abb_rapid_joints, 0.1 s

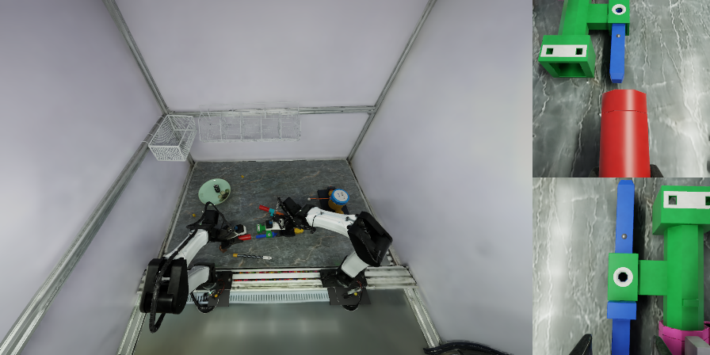R joints 44 94 54 -30 -24 -49, 200 -16 49, -6 51 -86, 99 11 0, 35. L joints -3 67 25 -35 44 74, 172 175 48, 10 -71 -69, -99 -13 -1, 24. Camera -108 38 889, 62 0 -78, -2 -100 -1
T_ROB_R: MoveAbsJ [43.6,94.5,53.9,-30.0,-24.2,-48.8], vmax, fine, tool0;
T_ROB_R: g_MoveTo 35.1;
T_ROB_L: MoveAbsJ [-2.9,67.1,25.1,-35.2,44.1,74.0], vmax, fine, tool0;
T_ROB_L: g_MoveTo 24.4;

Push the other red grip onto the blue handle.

T_ROB_R: MoveAbsJ [44.1,96.6,52.2,-25.8,-22.9,-47.9], vmax, fine, tool0;
T_ROB_R: g_MoveTo 36.4;
T_ROB_L: MoveAbsJ [-2.9,67.1,25.1,-35.3,44.1,74.0], vmax, fine, tool0;
T_ROB_L: g_MoveTo 0.0;
